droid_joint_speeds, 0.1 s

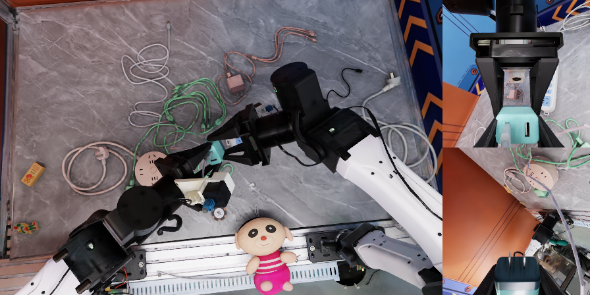R joints 30 87 64 -27 -57 97, 243 -2 225, -10 90 -42, -74 -35 -58, 40. L joints -54 60 41 -2 -4 37, 222 16 242, 61 -71 -35, -74 -34 -58, 40. Camera 139 5 768, 18 -2 -98, -9 -100 0

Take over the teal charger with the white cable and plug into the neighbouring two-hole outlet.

[0.00, 0.00, 0.00, 0.00, 0.00, 0.00, 0.36, 0.00, 0.00, 0.00, 0.00, 0.00, 0.00, 1.00]
